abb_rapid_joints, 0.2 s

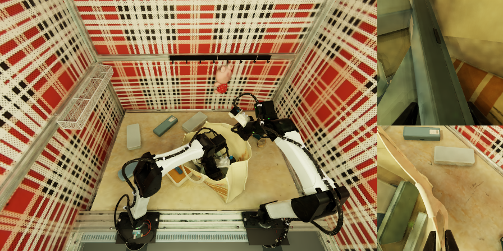R joints 13 81 88 -57 -20 -30, 345 -166 293, 50 47 -72, 74 -67 8, 9. L joints -57 113 101 -72 31 19, 144 -73 154, -41 -35 -84, -87 -12 47, 50. Camera -118 57 886, 63 0 -77, 0 -100 -1
T_ROB_R: MoveAbsJ [12.9,81.5,88.3,-56.9,-20.4,-29.9], vmax, fine, tool0;
T_ROB_R: g_MoveTo 9.0;
T_ROB_L: MoveAbsJ [-56.8,113.1,100.9,-72.1,31.3,19.2], vmax, fine, tool0;
T_ROB_L: g_MoveTo 50.4;

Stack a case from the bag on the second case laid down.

T_ROB_R: MoveAbsJ [12.9,81.5,88.3,-57.0,-20.5,-30.0], vmax, fine, tool0;
T_ROB_R: g_MoveTo 0.0;
T_ROB_L: MoveAbsJ [-57.0,111.7,99.9,-72.2,31.6,19.2], vmax, fine, tool0;
T_ROB_L: g_MoveTo 49.2;
